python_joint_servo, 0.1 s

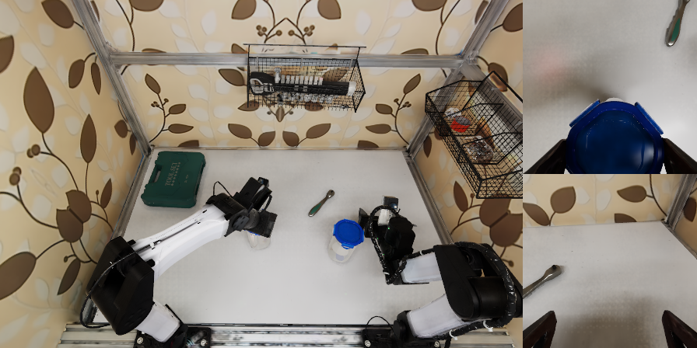R joints 3 89 14 54 7 3, 363 -305 93, 94 -7 -34, -8 -100 -1, 95. L joints -40 87 65 -40 -10 -16, 301 86 151, 46 -20 -86, -38 -93 1, 86. Camera -134 67 885, 64 1 -77, 1 -100 0
right.servo_j([0.045, 1.546, 0.248, 0.941, 0.127, 0.050])
right.gripper.move(0.095)
left.servo_j([-0.698, 1.514, 1.133, -0.700, -0.166, -0.279])
left.gripper.move(0.086)

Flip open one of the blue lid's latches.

left.servo_j([-0.708, 1.523, 1.110, -0.674, -0.219, -0.268])
left.gripper.move(0.079)
